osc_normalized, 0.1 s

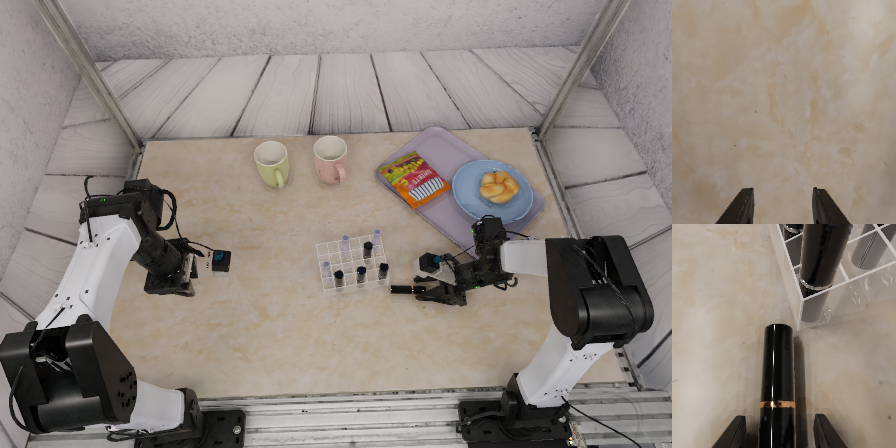R 271 -167 16, 4 78 -62, 100 -8 -3, 39. L 249 307 138, -1 -18 -98, -100 1 1, 32. Camera -83 26 873, 53 -1 -85, -3 -100 -1

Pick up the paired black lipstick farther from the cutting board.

[-0.001, 0.002, 0.000, 0.003, 0.011, -0.003, 0.15, 0.000, 0.000, 0.000, 0.000, 0.000, 0.000, 0.30]
